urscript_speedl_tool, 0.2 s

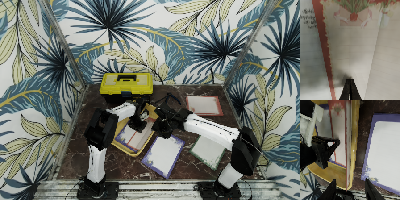R 40 743 368, -41 90 16, 79 44 -44, 46. L -53 863 433, 19 98 -11, 85 -22 -49, 0. Camera 883, 1 78 62, 100 -1 0

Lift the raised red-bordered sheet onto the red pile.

speedl(in_tool([0.004, 0.006, 0.104, -0.01, 0.01, -0.01]), a=5) # right
rq_move(117) # right
speedl(in_tool([-0.001, 0.018, 0.006, -0.08, 0.01, -0.03]), a=5) # left
rq_move(255) # left
